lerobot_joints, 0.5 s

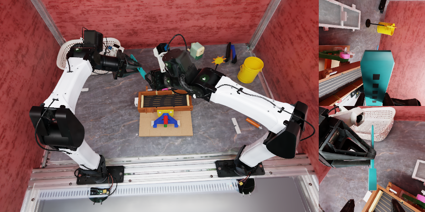R joints 51 89 86 -29 4 30, 302 54 292, 59 60 -54, 48 -80 -37, 41. L joints -7 96 92 -54 56 -41, 366 115 272, 19 -86 -48, 17 -46 87, 20. Camera -133 34 831, 49 0 -87, -5 -100 -2
{"right_j1.pos": 51.3, "right_j2.pos": 88.8, "right_j3.pos": 85.9, "right_j4.pos": -29.0, "right_j5.pos": 4.3, "right_j6.pos": 30.0, "right_grip.pos": 46, "left_j1.pos": -7.0, "left_j2.pos": 96.2, "left_j3.pos": 91.9, "left_j4.pos": -53.8, "left_j5.pos": 55.7, "left_j6.pos": -40.6, "left_grip.pos": 23}

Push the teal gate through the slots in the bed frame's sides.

{"right_j1.pos": 51.6, "right_j2.pos": 88.5, "right_j3.pos": 85.2, "right_j4.pos": -27.1, "right_j5.pos": 4.8, "right_j6.pos": 30.3, "right_grip.pos": 47, "left_j1.pos": -7.2, "left_j2.pos": 93.4, "left_j3.pos": 89.3, "left_j4.pos": -48.0, "left_j5.pos": 59.0, "left_j6.pos": -38.9, "left_grip.pos": 0}
